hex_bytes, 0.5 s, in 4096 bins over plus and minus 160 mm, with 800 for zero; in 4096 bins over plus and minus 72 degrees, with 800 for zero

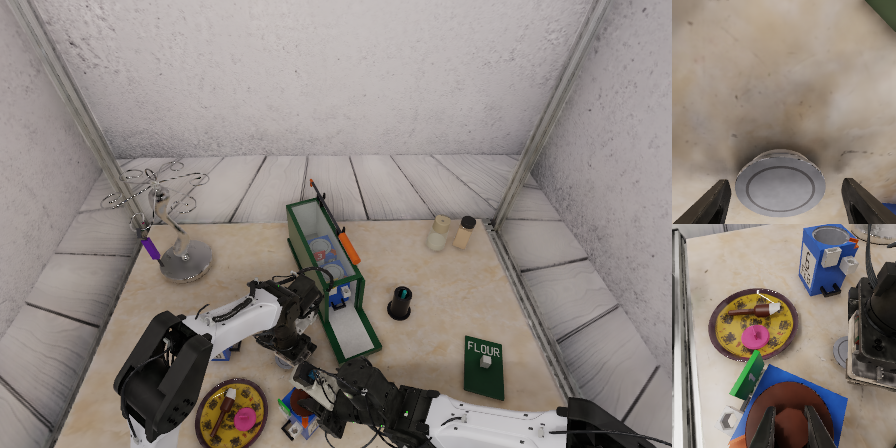R -43 746 245, -78 57 28, 34 1 94, 20. L -97 839 372, 2 100 1, 84 -1 -54, 76. Camera 863, 1 72 69, 100 -2 0

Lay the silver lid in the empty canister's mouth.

80080080080080080092C7F88108027F87FE8029CE
